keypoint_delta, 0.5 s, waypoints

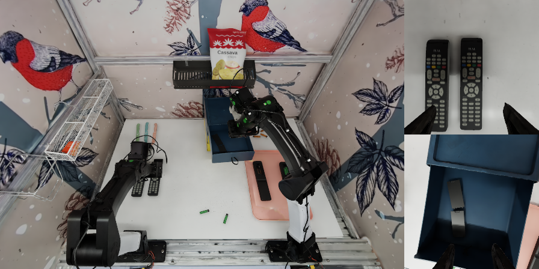R 134 603 506, -17 92 36, 97 8 24, 45. L -244 771 426, 0 89 45, 100 0 0, 80. Camera 880, -1 77 64, 100 1 0

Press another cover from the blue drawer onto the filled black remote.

R452539511504507484511503492 L500500500495500500504500500
